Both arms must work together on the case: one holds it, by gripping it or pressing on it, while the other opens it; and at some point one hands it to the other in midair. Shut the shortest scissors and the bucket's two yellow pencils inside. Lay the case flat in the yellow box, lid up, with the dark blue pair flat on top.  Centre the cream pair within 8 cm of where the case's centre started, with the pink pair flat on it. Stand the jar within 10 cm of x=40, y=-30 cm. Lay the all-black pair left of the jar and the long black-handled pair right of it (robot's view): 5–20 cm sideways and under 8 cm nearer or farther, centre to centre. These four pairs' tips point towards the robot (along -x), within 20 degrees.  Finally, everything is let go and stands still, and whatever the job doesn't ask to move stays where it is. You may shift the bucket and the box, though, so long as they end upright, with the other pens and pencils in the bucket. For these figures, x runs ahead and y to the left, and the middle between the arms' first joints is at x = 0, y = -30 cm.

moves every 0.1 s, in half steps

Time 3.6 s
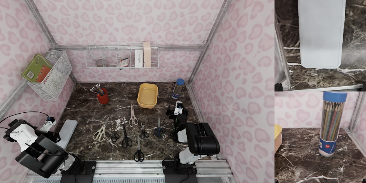C550 R573689376514516598599495487090 L369691316501598520600501490089

L506494494
L505496496
L504498498
hold
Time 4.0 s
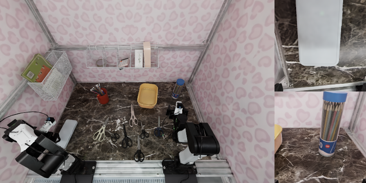C550 R573689376514516598599495487090 L369690315502598519599500490089

hold
hold
hold
L499516518
L498530531500500500500
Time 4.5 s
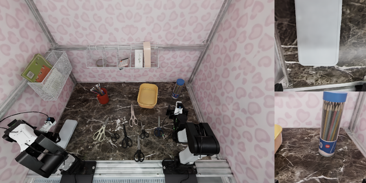C550 R573689376514516598599495487090 L369691315503598519599499489089

L498552547499500502500
L500564553497500501500
L498558543
L493552533498494503500
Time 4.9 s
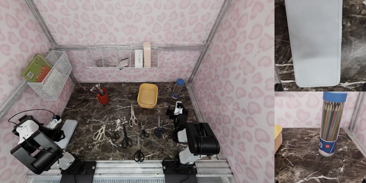C550 R573689376514516598599495487090 L370699323506598517599497485089

L490546525499492506500
L496546519500494504500
L496542514498494503500
L498534511
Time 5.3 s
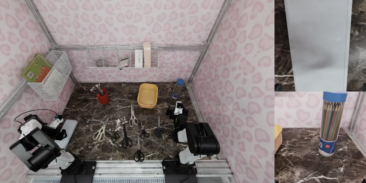C550 R573689376514516598599495487090 L369704326504598518599498487089

L499530506
L502530501
L501530498
L502532497
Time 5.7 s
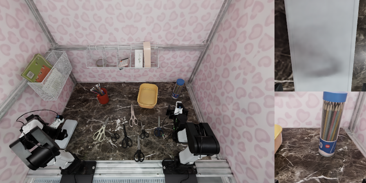C550 R573689376514516598599495487090 L369707327503598518599499487089

L504532498
L505526496
L505518496
L505514496
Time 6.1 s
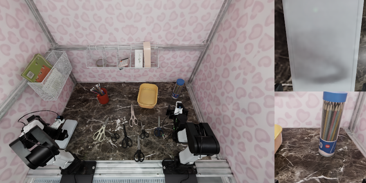C550 R573689376514516598599495487090 L369709327503598518599499487089

L505514496
L506514494
L506514494
L506512494
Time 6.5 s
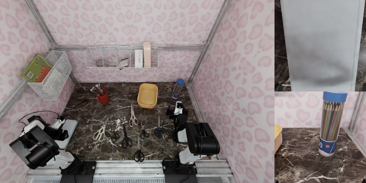C550 R573689376514516598599495487090 L369709327503598518599499488089

L504506498
hold
hold
hold
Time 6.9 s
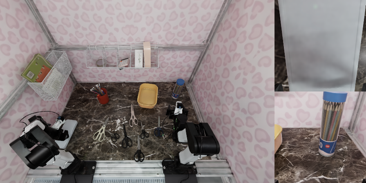C550 R573689376514516598599495487090 L369710327503599517599499489089

hold
L501508498
L500514500
L500522500
L497526501
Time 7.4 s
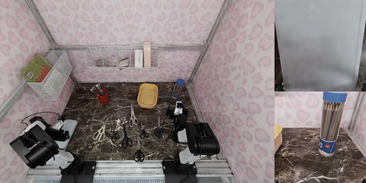C550 R573689376514516598599495487090 L370713326503599516599498489089

L496518502
L494516503
L493514505
L494516503
